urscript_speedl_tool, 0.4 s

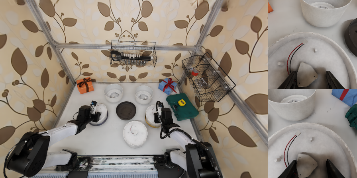R 208 783 433, -8 64 76, 99 -1 11, 53. L -274 784 438, 18 66 73, 97 0 -24, 54. Camera 863, 2 75 66, 100 -2 0

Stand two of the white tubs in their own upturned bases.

speedl(in_tool([0.004, -0.001, -0.047, 0.03, -0.18, -0.01]), a=5) # right
rq_move(108) # right
speedl(in_tool([0.008, 0.000, -0.041, -0.01, -0.14, 0.00]), a=5) # left
rq_move(109) # left
